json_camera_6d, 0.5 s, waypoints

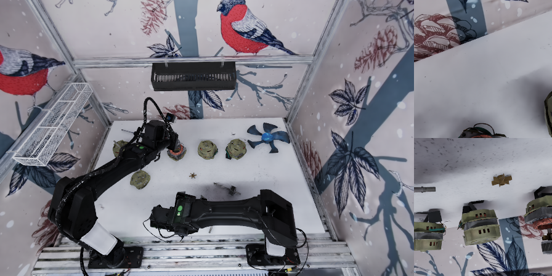R -56 228 746, 7 -17 98, -97 -22 3, 64. L -152 -17 869, 27 -30 91, 93 34 -16, 7. Camera 880, -1 -64 -77
{"right": {"position": [-0.056, 0.228, 0.746], "rotation": [-0.214, 0.959, 0.184, -0.974, -0.223, 0.030], "gripper": 0.064}, "left": {"position": [-0.152, -0.017, 0.869], "rotation": [0.262, -0.891, -0.371, 0.926, 0.341, -0.164], "gripper": 0.007}}

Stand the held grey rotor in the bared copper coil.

{"right": {"position": [-0.056, 0.228, 0.746], "rotation": [-0.214, 0.959, 0.184, -0.974, -0.223, 0.030], "gripper": 0.065}, "left": {"position": [-0.152, -0.009, 0.880], "rotation": [0.265, -0.891, -0.369, 0.926, 0.341, -0.159], "gripper": 0.000}}
